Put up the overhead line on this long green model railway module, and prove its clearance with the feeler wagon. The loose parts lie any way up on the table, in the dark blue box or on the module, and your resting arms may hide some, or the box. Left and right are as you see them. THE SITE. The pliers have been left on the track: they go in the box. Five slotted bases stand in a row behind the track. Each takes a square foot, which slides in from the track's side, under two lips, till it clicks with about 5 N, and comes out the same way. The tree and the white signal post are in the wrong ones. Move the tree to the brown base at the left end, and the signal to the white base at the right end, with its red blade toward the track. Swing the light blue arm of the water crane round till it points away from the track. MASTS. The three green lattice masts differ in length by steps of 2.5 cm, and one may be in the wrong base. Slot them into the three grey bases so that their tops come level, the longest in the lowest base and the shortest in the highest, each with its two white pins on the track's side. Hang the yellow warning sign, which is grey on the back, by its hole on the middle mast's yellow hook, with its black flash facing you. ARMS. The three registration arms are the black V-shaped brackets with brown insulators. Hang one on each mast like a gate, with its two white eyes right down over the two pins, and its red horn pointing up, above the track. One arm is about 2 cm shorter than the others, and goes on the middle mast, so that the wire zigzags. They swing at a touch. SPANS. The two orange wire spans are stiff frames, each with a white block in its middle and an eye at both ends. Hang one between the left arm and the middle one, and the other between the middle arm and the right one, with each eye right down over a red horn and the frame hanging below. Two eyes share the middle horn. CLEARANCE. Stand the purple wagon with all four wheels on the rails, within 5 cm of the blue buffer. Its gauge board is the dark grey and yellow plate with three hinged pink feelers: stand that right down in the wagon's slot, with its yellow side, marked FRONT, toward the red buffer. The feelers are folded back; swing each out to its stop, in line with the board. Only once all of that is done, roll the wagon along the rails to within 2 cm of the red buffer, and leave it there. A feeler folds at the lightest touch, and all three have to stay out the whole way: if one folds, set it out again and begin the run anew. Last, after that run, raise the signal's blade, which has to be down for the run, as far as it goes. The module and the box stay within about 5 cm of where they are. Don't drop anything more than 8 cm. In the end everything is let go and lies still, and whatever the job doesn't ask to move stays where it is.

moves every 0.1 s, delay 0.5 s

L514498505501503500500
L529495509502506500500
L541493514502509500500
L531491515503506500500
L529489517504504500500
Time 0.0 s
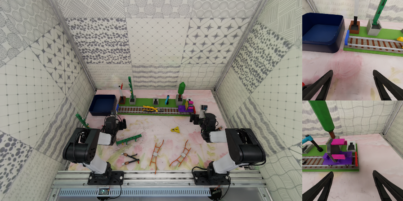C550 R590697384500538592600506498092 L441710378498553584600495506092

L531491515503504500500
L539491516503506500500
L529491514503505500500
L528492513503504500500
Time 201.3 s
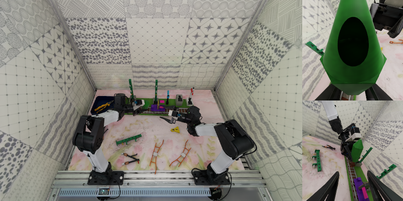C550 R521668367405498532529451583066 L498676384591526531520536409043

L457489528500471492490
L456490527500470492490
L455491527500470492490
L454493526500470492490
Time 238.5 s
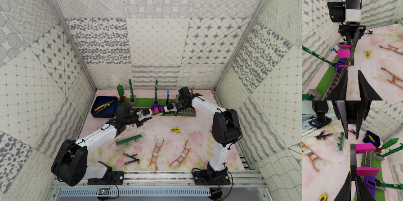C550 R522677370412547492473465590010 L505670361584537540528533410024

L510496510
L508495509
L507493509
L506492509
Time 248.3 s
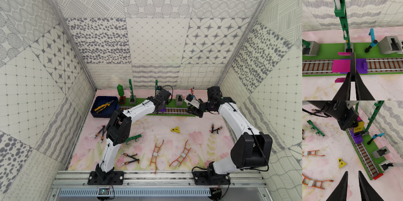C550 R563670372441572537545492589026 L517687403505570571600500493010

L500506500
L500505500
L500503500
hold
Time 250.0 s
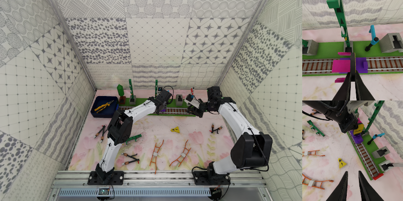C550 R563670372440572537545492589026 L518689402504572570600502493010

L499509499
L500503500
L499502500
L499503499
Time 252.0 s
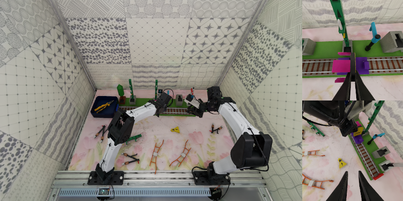C550 R563670372440572536545492589026 L518693402504570571600501493010

L501498502
L501499502
L500499497
L499496493
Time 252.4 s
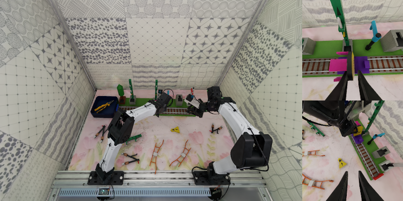C550 R563670372440572536545492589026 L518694402504571571600501493023

L498487485
L496479478
L487482472497505503523
L477485468495510506523
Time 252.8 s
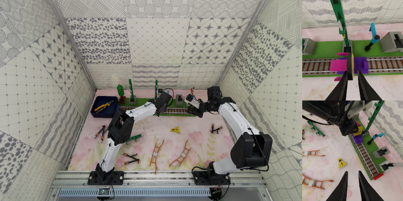C550 R563670372440572536545492589026 L518692402504570571600501493023

L469492467492515508513
L468499467489519509500
L468504468488521509500
L469506466487522509500
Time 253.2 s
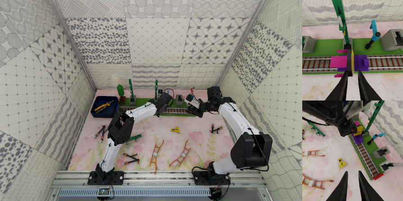C550 R563670372440572536545492589026 L518692399504572569600501493028

L470506464487523509500
L472506463487524509500
L471506463487524509500
L470507462487524509500
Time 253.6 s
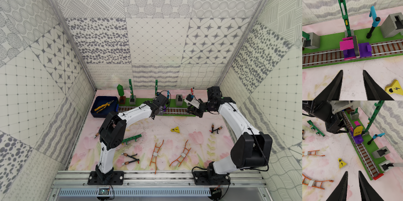C550 R563670372440572536545492589026 L513691391506577564598506483046

L470508461487524509500
L469508460486524509500
L469508460486525509500
L469508460486524509500
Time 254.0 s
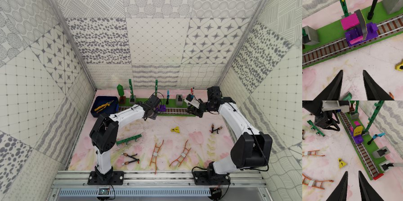C550 R563670372440572536545492589026 L502694381510586549591512461046

L468509458486524509500
L468509457485524509500
L468509457485524509500
L467509457485524509500
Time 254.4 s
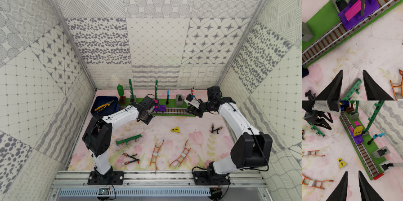C550 R563670372440572536545492589026 L494697372510593536580513442046

L468509458485524509500
L471507460486522508500
L476505466488518506500
L481508472490514504500
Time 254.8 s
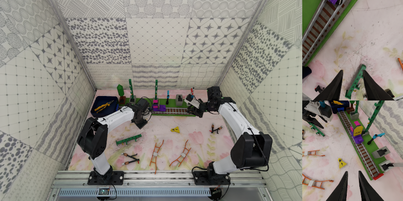C550 R563670372440572536545492589026 L485701362507598521566512425046

L485510476492510502500
L488511480494508501500
L491510482495506500500
L493508486496505499500
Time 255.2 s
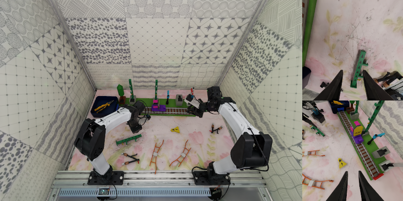C550 R563670372440572536545492589026 L477704354500600508549507413046

L494507488497504499500
L494507489497504499500
L494508488497504499500
L495507489497503499500
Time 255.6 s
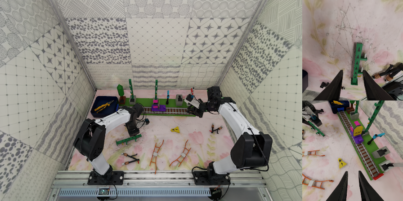C550 R563670372440572536545492589026 L474707349497600503541504409046

L495505490497502499500
L497503491498502499500
L496503491498502499500
L496503490497501499500
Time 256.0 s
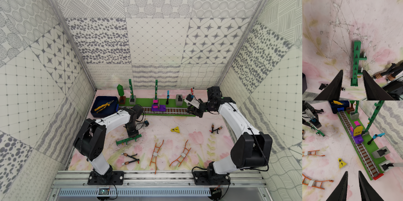C550 R563670372440572536545492589026 L472709348496600501537502407046

L496502490497501499500
L497500492
L499498494
L500498496
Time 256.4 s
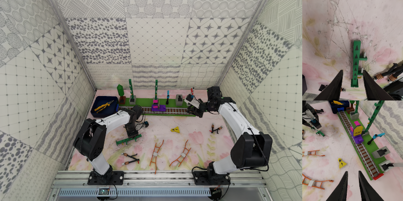C550 R563670372440572536545492589026 L472710347496600501536502407046

L500499497
L499500498
L499500498
hold
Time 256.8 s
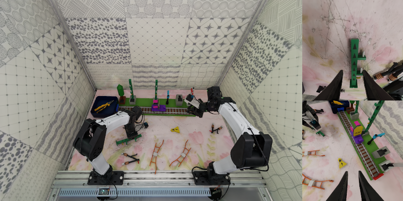C550 R563670372440572536545492589026 L471712346496600499536500407046

hold
hold
hold
L499507501
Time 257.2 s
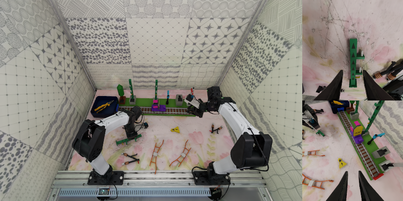C550 R563670372440572536545492589026 L471711345497600499535500406046

L498513501498501500500
L498518501
L500520503
L502518503
L502517503
L503515504
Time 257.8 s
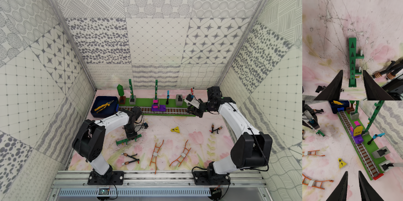C550 R563670372440572536545492589026 L471711344497600498535499406046

L502515503
L502516503
L501516503
L501515503
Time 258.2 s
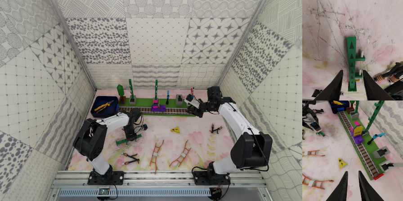C550 R563670372440572536545492589026 L470715344496600496535498406046

L501514502
L501511502
L501509502
L501508502
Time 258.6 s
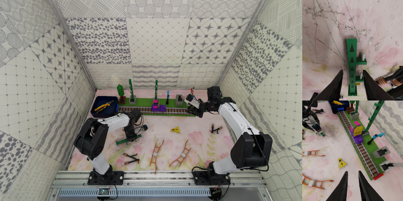C550 R563670372440572536545492589026 L470717344497600497535498406046

L501508502
L501507501
L501504501
hold
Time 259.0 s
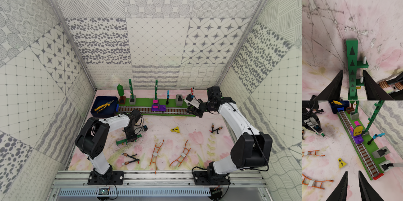C550 R563670372440572536545492589026 L470719344497600497535498406046

hold
hold
hold
L499500499500500500460
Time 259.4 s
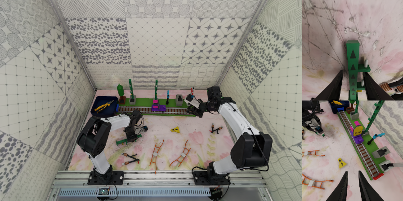C550 R563670372440572536545492589026 L470721345497600496534498406046

L499500499500500500460
L500500499500500500473
L500499500500500500486
L500499500500500500486
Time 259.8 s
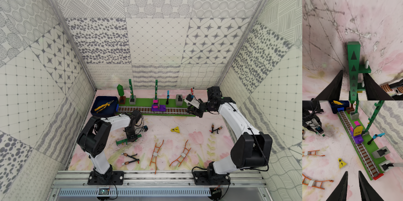C550 R563670372440572536545492589026 L471721345497600497534498406046

L500499500500500500485
hold
hold
hold
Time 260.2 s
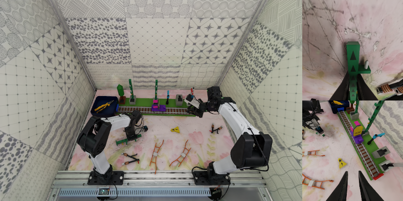C550 R563670372440572536545492589026 L470722345497600496534498406016

hold
L500493500
L501487499
L500474499
L501462500
L513456510504499492490
L524457518506499485490
L523469515505499485490
R491502498501505504513 L526471516505499483490
R481504496502510507513 L530469519505500481490
R481502497503511508507 L529469520506500482490
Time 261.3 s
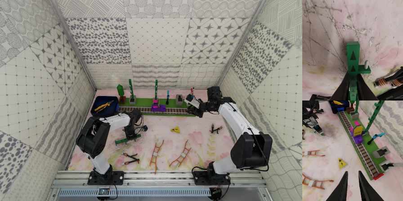C550 R563670372440572536545492589026 L470717344497600495534496406016

R478492500506513510500 L533464524508500479490
R480487506509517512500 L536464524509500478490
R484489506508516510500 L532467523508500480490
R482489506508517512500 L535463526510500478490
